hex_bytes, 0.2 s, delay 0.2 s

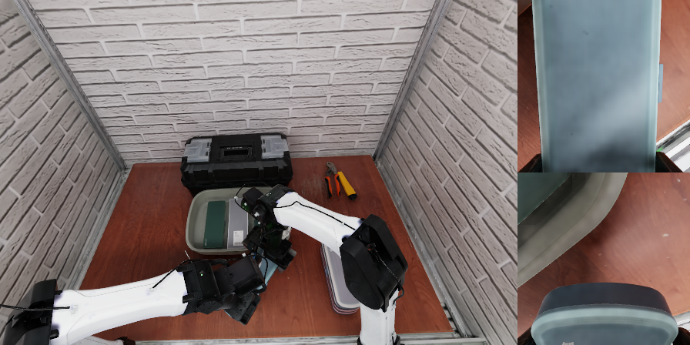R 4 720 316, -11 98 -18, 81 -1 -59, 87. L -72 714 216, 19 95 26, 80 0 -59, 74. Camera 822, -2 73 68, 100 3 0

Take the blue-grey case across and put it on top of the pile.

7F580C8077FA7E97FA65E7F88068077FE7F67FF67D
